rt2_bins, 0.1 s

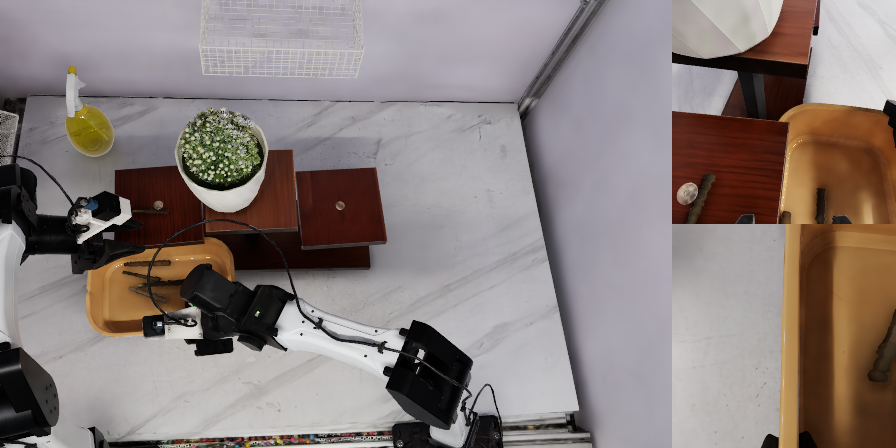R 211 149 113, 8 60 -80, 99 6 15, 5. L 336 215 233, 12 -85 -52, -99 -15 2, 36. Camera -26 19 1145, 37 -13 -92, -9 -99 10

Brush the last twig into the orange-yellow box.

0 128 128 128 128 128 128 255 139 126 126 126 127 126 190
